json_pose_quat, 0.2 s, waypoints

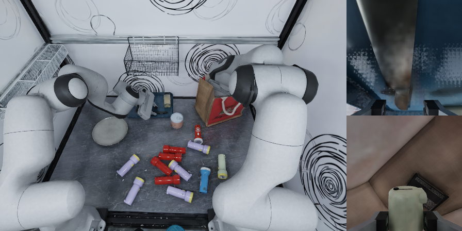R 634 -326 100, -12 32 -94, -29 -92 -28, 35. L 627 49 22, -5 -72 -69, 100 -7 0, 39. Camera -112 -72 878, 63 1 -78, 1 -100 0
{"right": {"position": [0.634, -0.326, 0.100], "rotation": [0.153, -0.975, 0.136, 0.083], "gripper": 0.035}, "left": {"position": [0.627, 0.049, 0.022], "rotation": [0.266, 0.673, 0.627, -0.288], "gripper": 0.039}}

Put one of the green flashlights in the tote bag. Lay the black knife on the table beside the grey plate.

{"right": {"position": [0.642, -0.326, 0.075], "rotation": [0.151, -0.976, 0.134, 0.076], "gripper": 0.000}, "left": {"position": [0.626, 0.049, 0.015], "rotation": [0.266, 0.672, 0.628, -0.289], "gripper": 0.040}}
